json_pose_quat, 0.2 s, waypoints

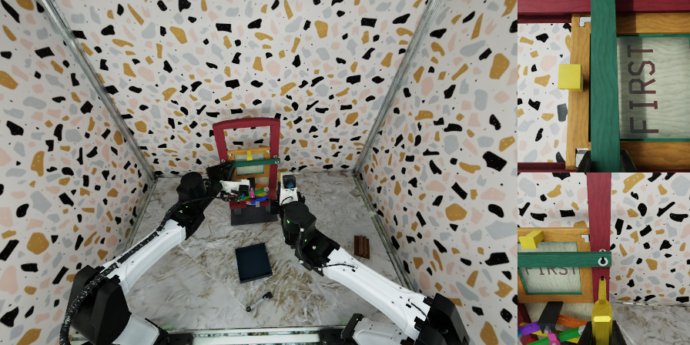R 377 -100 355, 100 9 -3, 9 -100 0, 12. L 467 68 360, 86 -51 0, 0 -1 -100, 19. Camera -43 -27 865, 68 0 -73, -2 -100 -2
{"right": {"position": [0.377, -0.100, 0.355], "rotation": [0.031, -0.718, -0.031, -0.694], "gripper": 0.012}, "left": {"position": [0.467, 0.068, 0.360], "rotation": [0.349, -0.354, 0.611, -0.616], "gripper": 0.019}}

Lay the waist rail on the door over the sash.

{"right": {"gripper": 0.000}, "left": {"position": [0.471, 0.070, 0.360], "rotation": [0.355, -0.352, 0.611, -0.613], "gripper": 0.005}}
